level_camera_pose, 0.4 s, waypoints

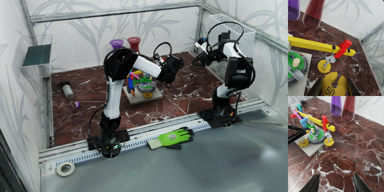R 293 642 1197, -75 51 42, 49 0 87, 51. L 114 682 1166, -6 33 94, 84 -50 23, 38. Camera 861, 0 60 80, 100 0 0
R573661549425551542549500587051 L529671541494533594584450523038

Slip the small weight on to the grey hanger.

R573660549424551541548501588052 L527684546469529590593491535000
